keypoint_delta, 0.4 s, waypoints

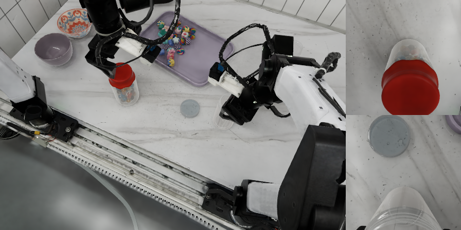R 151 588 325, -35 91 24, 57 0 82, 62. L -131 503 411, 4 100 1, -43 3 -90, 93. Camera 681, 0 89 45, 100 0 0

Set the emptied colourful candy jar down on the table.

R501508497507501505496503487 L498501498485497493488504502
